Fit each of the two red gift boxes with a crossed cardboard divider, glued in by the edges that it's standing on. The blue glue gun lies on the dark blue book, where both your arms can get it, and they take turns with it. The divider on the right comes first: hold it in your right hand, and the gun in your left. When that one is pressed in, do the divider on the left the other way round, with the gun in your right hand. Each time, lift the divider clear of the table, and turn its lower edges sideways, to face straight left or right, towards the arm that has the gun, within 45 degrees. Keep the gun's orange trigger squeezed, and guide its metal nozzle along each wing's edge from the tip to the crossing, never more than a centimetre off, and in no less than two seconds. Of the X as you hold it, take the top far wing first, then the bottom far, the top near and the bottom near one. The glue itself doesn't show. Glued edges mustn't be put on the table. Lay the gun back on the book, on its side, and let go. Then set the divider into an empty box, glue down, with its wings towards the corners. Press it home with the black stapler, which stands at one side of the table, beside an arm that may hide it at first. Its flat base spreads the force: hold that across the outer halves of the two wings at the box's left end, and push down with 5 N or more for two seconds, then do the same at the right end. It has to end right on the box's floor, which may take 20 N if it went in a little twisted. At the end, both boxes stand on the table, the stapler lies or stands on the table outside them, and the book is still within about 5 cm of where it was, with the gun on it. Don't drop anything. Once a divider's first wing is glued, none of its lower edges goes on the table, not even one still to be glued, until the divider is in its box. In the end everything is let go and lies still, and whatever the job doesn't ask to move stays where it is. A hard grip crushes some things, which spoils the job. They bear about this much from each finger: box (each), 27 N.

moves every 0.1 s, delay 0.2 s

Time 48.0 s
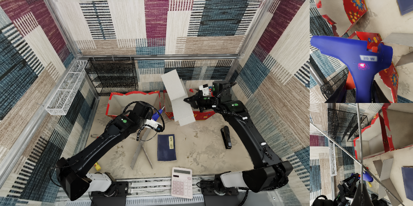C550 R539635370429548551549586487001 L484661360523569568457570443039

R515517517513485478499 L516552475473497490490
R516517518513485478499 L515553474472496490490
R516518518513484478499 L514551475472496490490
R518519518513484478499 L514549475472495490490
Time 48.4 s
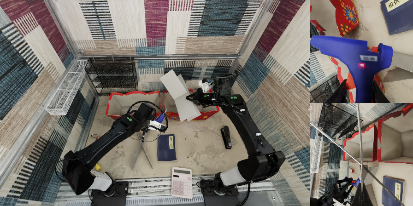C550 R543639378433554551566575507001 L489671358529577557468563430039

R519520518512484478499 L514548476473495490490
R519521518512484479499 L515547475473495489490
R519521518512484479499 L515546475473496489490
R520521517511483479499 L515545475473496488490
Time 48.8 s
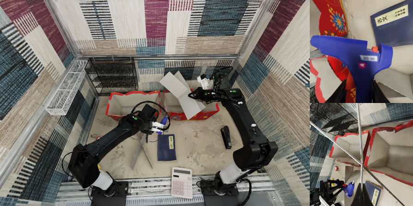C550 R548642385437559551577558527001 L494682355533584543479551417039

R520520517511483479499 L516544475473496488490
R521521515510482480499 L516543474473496488490
R521522513510482480499 L517542474472496488490
R520523512509481481499 L517541473472496488490
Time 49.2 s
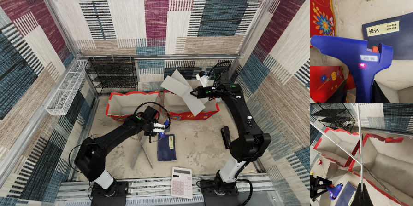C550 R553645392440562551580541545001 L498691353539587531488538408039

R519523511509481481499 L517540472472496488490
R519523509508480482499 L517541471472496489490
R518523507507480483499 L516540470473497489490
R513519502503485487499 L511531472477498492490
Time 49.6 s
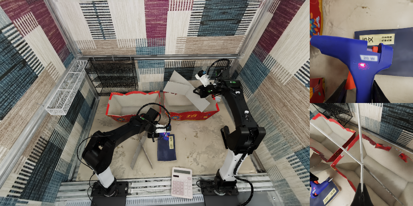C550 R559649400443565551575515564001 L504703351547586517499520402039

R512519500502485489499 L507528473481500494490
R510519498501486490499 L506524475485501495490
R511518499501486491499 L505525475486502496490
R511519498500487492499 L502525474487502498490
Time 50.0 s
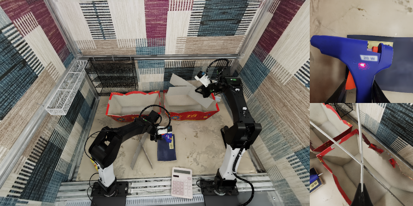C550 R564651404445567550565497576001 L508710350553585509505508400039

R508518496499488493499 L501522474488503499490
R506517495498489495499 L501519474489503499490
R505516494497490496499 L501518474489504499490
R504515493496492497499 L500518473489504499490
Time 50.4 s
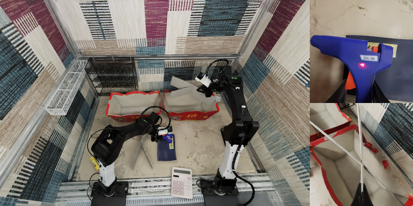C550 R567653407446568549556485582001 L509714350554584509507506400039

R504516493495492498499 L499519472488504500490
R504516492495492498499 L499520471488504500490
R502514492494494499499 L499518471488504500490
R500514489492496501499 L498516471488505500490
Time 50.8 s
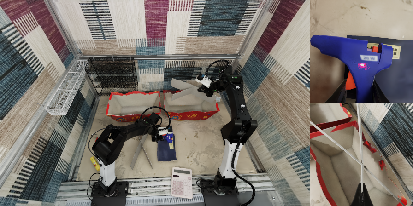C550 R569654409446569549548478585001 L510716351555583509508506400039

R498512488492497502499 L498514471488505500490
R498512488492498502499 L498513471489505500490
R498512489491499503499 L498513471489505500490
R498512489491499503499 L498512471489505500490
